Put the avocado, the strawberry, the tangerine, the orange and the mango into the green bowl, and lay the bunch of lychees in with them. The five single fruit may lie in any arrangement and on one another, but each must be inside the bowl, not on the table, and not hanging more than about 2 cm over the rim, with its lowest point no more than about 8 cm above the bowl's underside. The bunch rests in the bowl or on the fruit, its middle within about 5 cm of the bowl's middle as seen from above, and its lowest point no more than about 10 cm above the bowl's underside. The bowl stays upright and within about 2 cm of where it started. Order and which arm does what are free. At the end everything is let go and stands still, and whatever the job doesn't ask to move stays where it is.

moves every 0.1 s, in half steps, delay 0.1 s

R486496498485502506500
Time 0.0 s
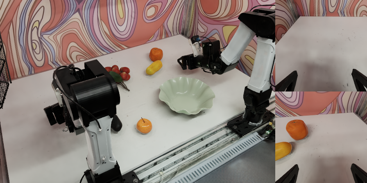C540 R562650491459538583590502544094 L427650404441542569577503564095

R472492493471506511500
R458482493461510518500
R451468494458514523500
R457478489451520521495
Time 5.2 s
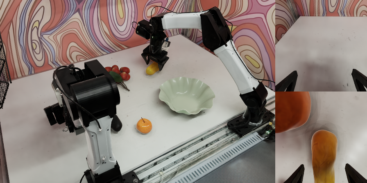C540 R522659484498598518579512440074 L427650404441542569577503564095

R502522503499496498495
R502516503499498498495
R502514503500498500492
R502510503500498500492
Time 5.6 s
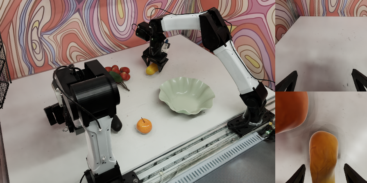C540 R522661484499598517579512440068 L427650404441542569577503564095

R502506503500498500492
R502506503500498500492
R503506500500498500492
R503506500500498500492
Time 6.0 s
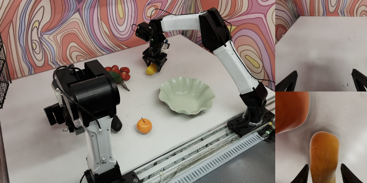C540 R522661484498598518580512441056 L427650404441542569577503564095

R502502499500498500492
R498496501500500500492
R498494501501500502492
R498494501500500500492
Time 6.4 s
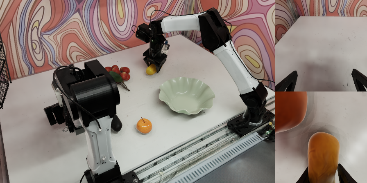C540 R522663484499598517580511442045 L427650404441542569577503564095

R498494501500500500492
R498494501500500500492
R498496501500500500492
R498496501500500500495
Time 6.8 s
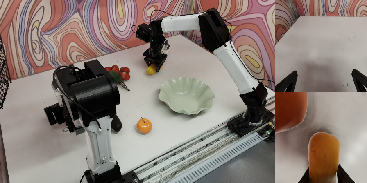C540 R522662484499598517580512442042 L427650404441542569577503564095

R500498500500500500506
hold
hold
hold
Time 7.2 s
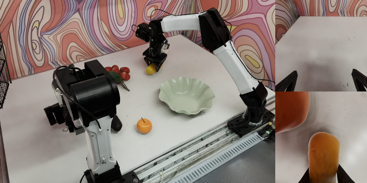C540 R522662484498598518580512442041 L427650404441542569577503564095

hold
R502472496
R501442492
R504402482501496502500
R510376470501490502500
R524370441500486500500
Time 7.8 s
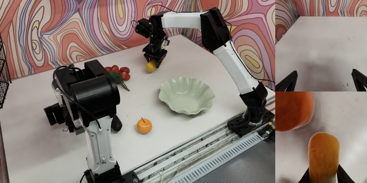C540 R522656484499598517581511442041 L427650404441542569577503564095

R529358417501482502500
R533376406502482503500
R540410402500482503500
R542444408497486500500
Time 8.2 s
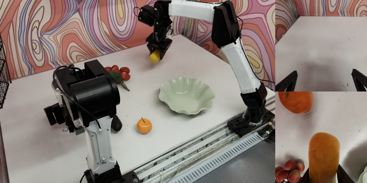C540 R525637473496598518585513449041 L427650404441542569577503564095

R539468412497488500500
R533476414500488503500
R532476412501488504500
R527474416503488508500
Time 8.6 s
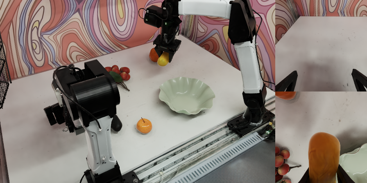C540 R532634459499599515589508455041 L427650404441542569577503564095

R525478419504490509500
R528484420504492509500
R528496420504492509500
R529504422504492509500
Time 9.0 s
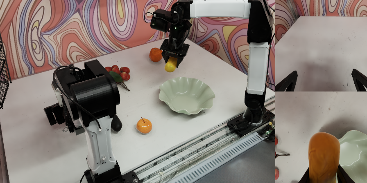C540 R538632445497599515592508463041 L427650404441542569577503564095

R528510423503494508500
R523528433503494508500
R519542441503496508500
R517552448503496508500
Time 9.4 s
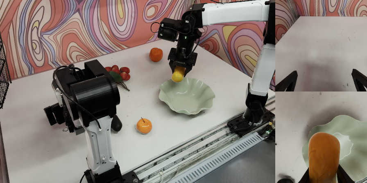C540 R543635432496599514595508469041 L427650404441542569577503564095

R507558462504496509500
R498558477504498512500
R495550489504500512500
R489542495504502512500
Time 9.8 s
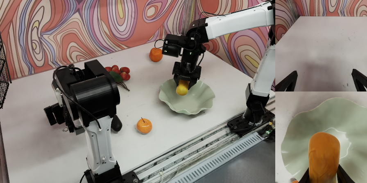C540 R547646425497599514596506473041 L427650404441542569577503564095

R486534498504502512500
R487532499504502512500
R492530499503502508500
R493526498502502506500
